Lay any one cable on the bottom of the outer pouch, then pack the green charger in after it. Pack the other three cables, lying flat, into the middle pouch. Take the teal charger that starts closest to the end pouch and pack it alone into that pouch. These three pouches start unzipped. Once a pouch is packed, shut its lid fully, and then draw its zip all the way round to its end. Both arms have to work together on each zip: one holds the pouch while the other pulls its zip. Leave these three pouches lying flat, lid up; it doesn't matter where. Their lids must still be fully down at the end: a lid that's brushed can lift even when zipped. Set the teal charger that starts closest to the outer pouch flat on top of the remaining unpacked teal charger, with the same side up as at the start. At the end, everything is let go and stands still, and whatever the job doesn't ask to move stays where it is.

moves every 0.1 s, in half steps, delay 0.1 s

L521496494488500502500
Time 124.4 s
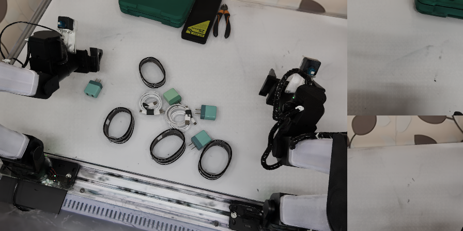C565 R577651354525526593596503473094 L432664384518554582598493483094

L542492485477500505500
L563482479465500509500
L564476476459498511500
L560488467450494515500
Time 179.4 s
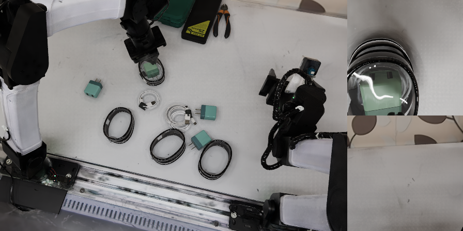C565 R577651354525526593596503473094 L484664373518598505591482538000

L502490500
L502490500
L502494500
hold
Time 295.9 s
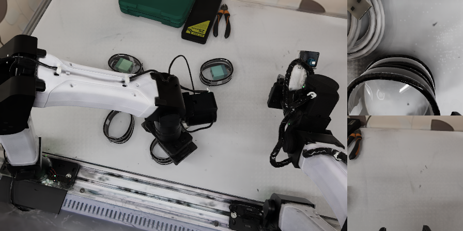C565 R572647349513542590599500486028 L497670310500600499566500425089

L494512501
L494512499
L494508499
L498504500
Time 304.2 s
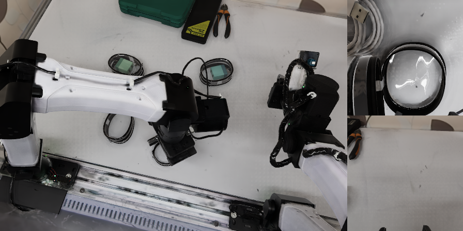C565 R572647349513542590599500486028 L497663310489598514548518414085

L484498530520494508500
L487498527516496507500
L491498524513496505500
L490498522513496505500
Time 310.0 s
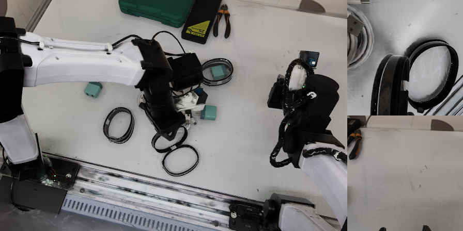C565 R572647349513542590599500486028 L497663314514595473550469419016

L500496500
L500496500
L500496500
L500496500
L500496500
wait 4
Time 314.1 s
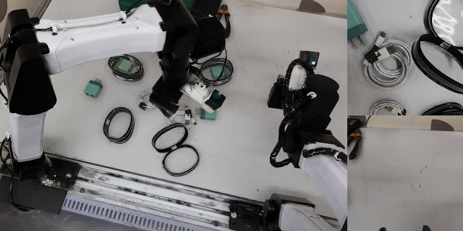C565 R572647349513542590599500486028 L501651331501600492448493415080

L508540511505526503500
L508542511505524505500
L504546509504524507500
L506546509503524505500
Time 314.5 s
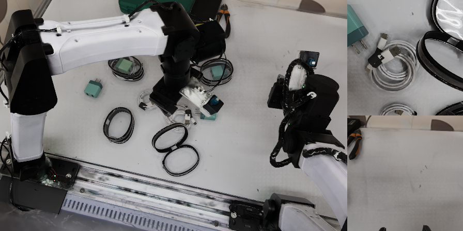C565 R572647349513542590599500486028 L502653332502600494441496419080

L504546507503524505500
L503540505503518505500
L503532505507528505500
L503528505509540504500
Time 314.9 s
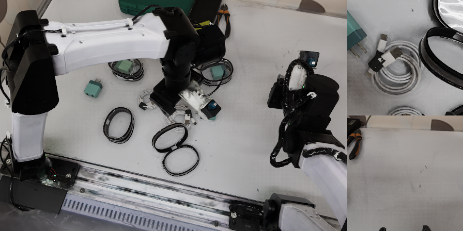C565 R572647349513542590599500486028 L502656333501600496434498425080

L503526504508536507500
L503520504505526505500
L503516504503516504500
L501516504503510504500
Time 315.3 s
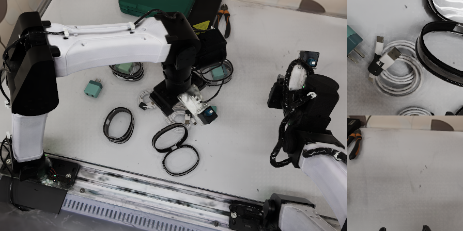C565 R572647349513542590599500486028 L502657333501600499425500434080

L500516502501508506500
L500516500501506506500
L500514500501504504500
L500514500
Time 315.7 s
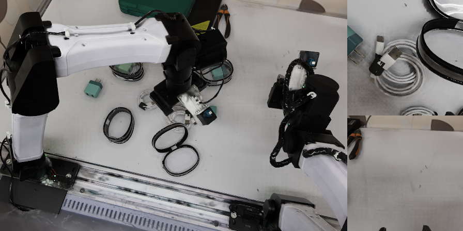C565 R572647349513542590599500486028 L502658334500600500423500436080

L500510500
L500508500
L498504500
L498502498
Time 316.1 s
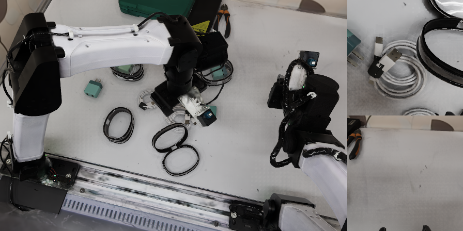C565 R572647349513542590599500486028 L503659334499600500423499436080

hold
hold
hold
hold
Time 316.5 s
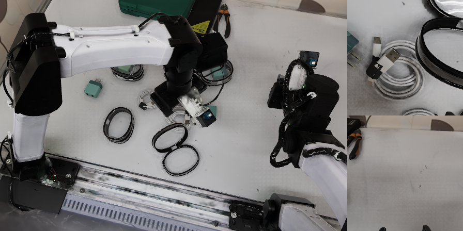C565 R572647349513542590599500486028 L502660334499600500423499436080

hold
L502514502500514500493
L502530502500530500493
L503548504498544500495
L505558505498548500500
L508544507500538500500
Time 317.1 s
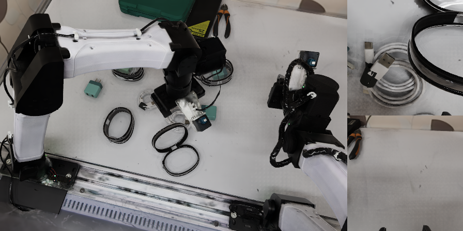C565 R572647349513542590599500486028 L502665333498600499414498449073

L508538507500528498500
L508532507501518496500
L505532505502514498500
L505532503500510498500
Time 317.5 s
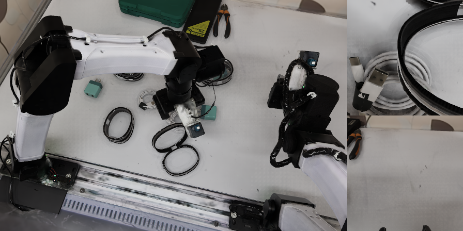C565 R572647349513542590599500486028 L502671333498600499409498459073

L505526505500508498500
L505522505
L503522504
L501522504
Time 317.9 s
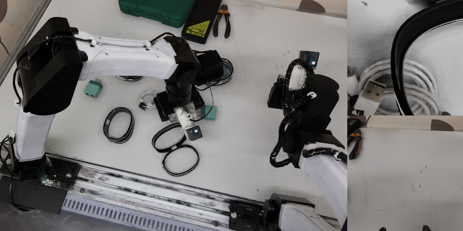C565 R572647349513542590599500486028 L503674334499600500407499462073

L498524502
L500518502
L500512502
L500506502
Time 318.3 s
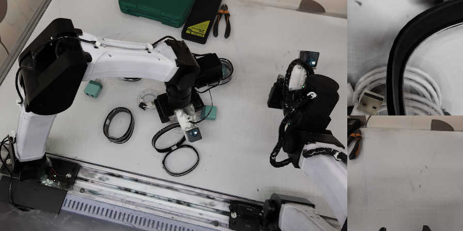C565 R572647349513542590599500486028 L503676334499600500407499463073

L498504502
L498504502
L498504500
L498504500
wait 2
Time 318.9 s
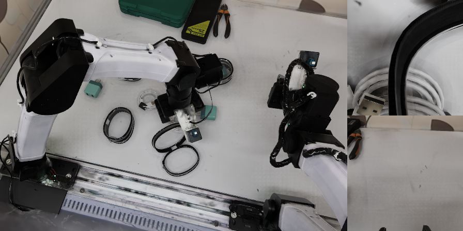C565 R572647349513542590599500486028 L503677334499600500407499463073

hold
hold
L500500500500500500477
L500500500500500500477
L500500500500500500488
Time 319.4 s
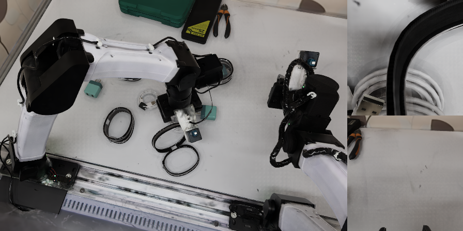C565 R572647349513542590599500486028 L503677334499600499407499463058

L500500500500500500493
L500500500500500500493
L500500500500500500493
L500478500
L500456498
L501418496
L503384495
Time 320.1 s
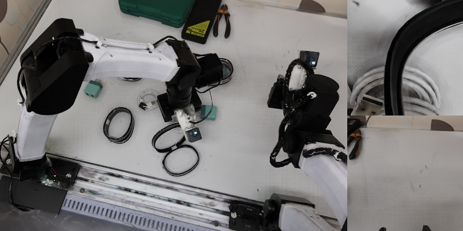C565 R572647349513542590599500486028 L503675334498600499407498463057

L501358485
L493346475
L486372444
L481404418
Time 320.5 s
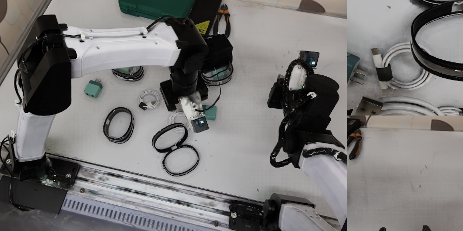C565 R572647349513542590599500486028 L506656333500600500407500464057

L479438410
L483460410
L485472417498492500490
L486478423500492498490
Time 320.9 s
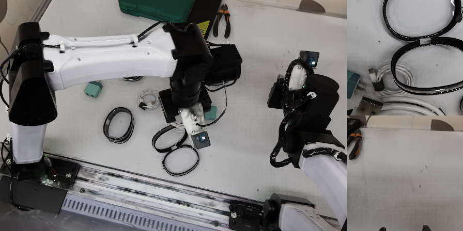C565 R572647349513542590599500486028 L505652319497600499406497467057

L490476443501492496490
L495484458501490494504
L500490469500490492500
L501496473500492492500
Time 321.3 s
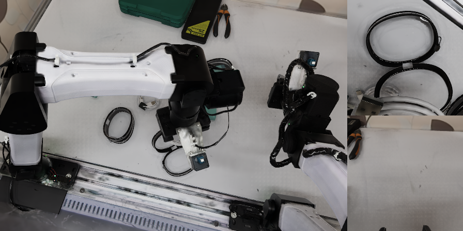C565 R572647349513542590599500486028 L503653311494600499406495467057

L503494477502492489500
L507490476502494489500
L510486480501494487500
L509484484501496487500
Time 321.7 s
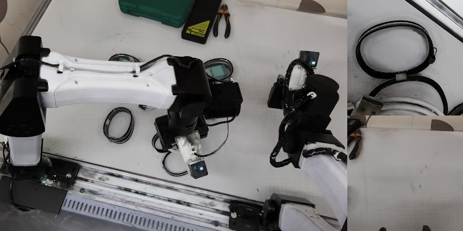C565 R572647349513542590599500486028 L503657307493600499407493465057

L507486484501496487500
L507486482502496489500
L507482484501496487500
L508478490501496487500
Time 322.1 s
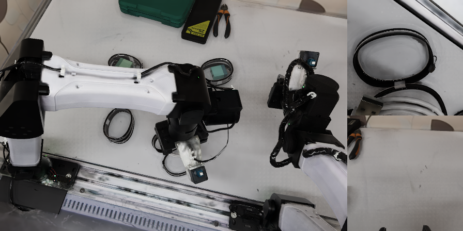C565 R572647349513542590599500486028 L502658306493600499407494465057

L507476494502496489500
L507472496502496489500
L505472497502496489500
L505472497502496489500
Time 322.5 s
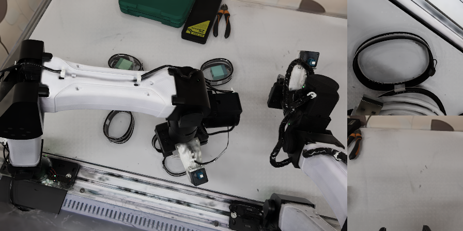C565 R572647349513542590599500486028 L503659305494600499407494464057

L505476497500496492500
L504486499501498494500
hold
hold
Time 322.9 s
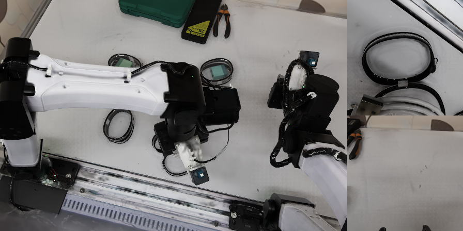C565 R572647349513542590599500486028 L503655305499600500407499463057

hold
hold
hold
L499524494500492502500
L500548490500482502500
